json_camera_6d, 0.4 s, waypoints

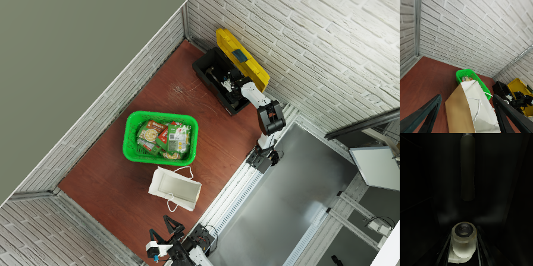R 182 -194 1461, -12 14 98, 79 -58 18, 39. L -155 354 1004, -60 -72 34, 63 -69 -36, 88. Camera 1443, 0 -17 -98
{"right": {"position": [0.182, -0.194, 1.461], "rotation": [-0.601, -0.798, 0.044, 0.791, -0.585, 0.181], "gripper": 0.039}, "left": {"position": [-0.155, 0.354, 1.004], "rotation": [-0.493, 0.004, -0.870, 0.627, -0.692, -0.359], "gripper": 0.088}}

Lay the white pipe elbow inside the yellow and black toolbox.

{"right": {"position": [0.181, -0.186, 1.469], "rotation": [-0.613, -0.788, 0.056, 0.779, -0.592, 0.205], "gripper": 0.056}, "left": {"position": [-0.155, 0.354, 1.004], "rotation": [-0.493, 0.004, -0.870, 0.627, -0.691, -0.359], "gripper": 0.088}}
